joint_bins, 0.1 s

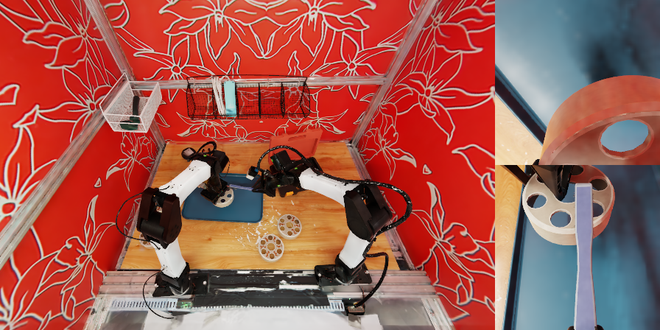R joints 32 100 71 -23 -35 -37, 323 4 134, 12 75 -65, 99 -16 0, 12. L joints -24 104 84 -70 0 -77, 305 171 99, 0 0 -100, 80 -60 0, 41. Camera -143 45 865, 64 -2 -77, -5 -100 -2

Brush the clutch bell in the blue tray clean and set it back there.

122 123 122 125 124 122 0 125 138 142 124 128 133 56
